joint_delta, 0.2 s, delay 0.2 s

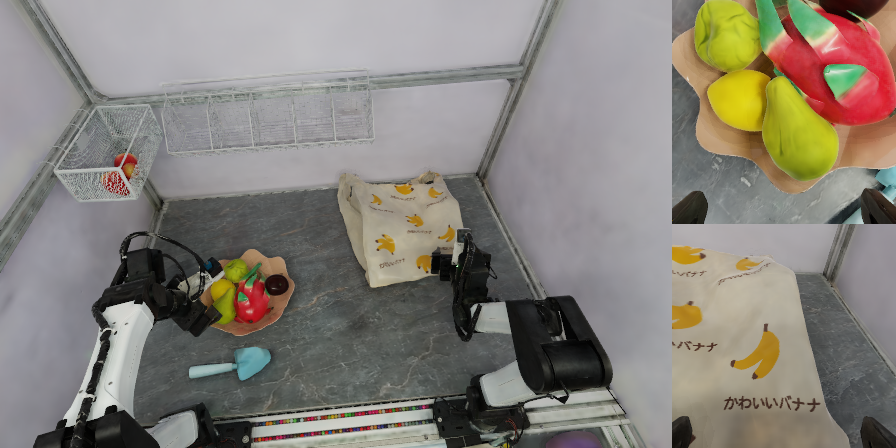R joints -1 85 20 44 14 -2, 374 -348 97, 90 -25 -34, -22 -97 13, 96. L joints 11 67 54 -55 17 54, 262 303 143, 40 -22 -89, -69 -71 -13, 87. Camera -121 3 873, 63 -3 -78, -9 -100 -3

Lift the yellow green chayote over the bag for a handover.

L497494491479501500501
